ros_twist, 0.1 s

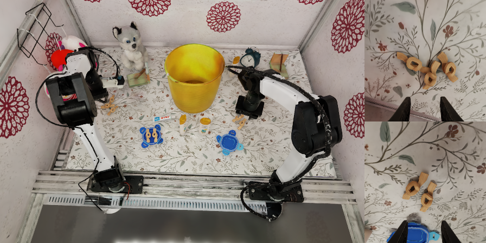R 295 -199 72, 3 0 -100, -29 -96 -1, 38. L 364 427 69, 3 1 -100, -91 -42 -3, 36. Camera -190 34 873, 49 3 -87, 5 -100 -1

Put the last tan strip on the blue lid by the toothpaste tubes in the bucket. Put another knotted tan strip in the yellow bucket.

right_twist: {linear: {x: 0.006, y: 0.003, z: 0.005}, angular: {x: 0.00, y: 0.00, z: 0.00}}
right_gripper: {position: 0.038}
left_twist: {linear: {x: 0.009, y: 0.001, z: 0.004}, angular: {x: 0.01, y: -0.06, z: 0.02}}
left_gripper: {position: 0.036}
